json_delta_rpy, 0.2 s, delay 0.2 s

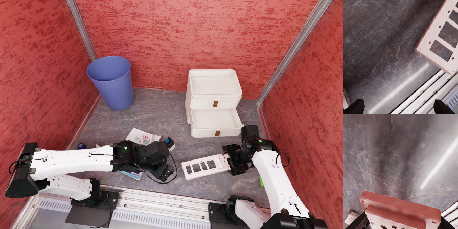R 191 -274 127, 17 21 -96, -92 -31 -23, 70. L 131 6 161, 28 -44 -85, -60 -77 20, 78. Camera -114 -32 821, 62 4 -78, 10 -99 2

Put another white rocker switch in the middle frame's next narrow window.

{"right": {"grip": 0.61}, "left": {"position": {"x": 3.4, "y": 20.3, "z": -12.2}, "rotation": {"roll": 3.2, "pitch": 3.8, "yaw": 4.9}}}
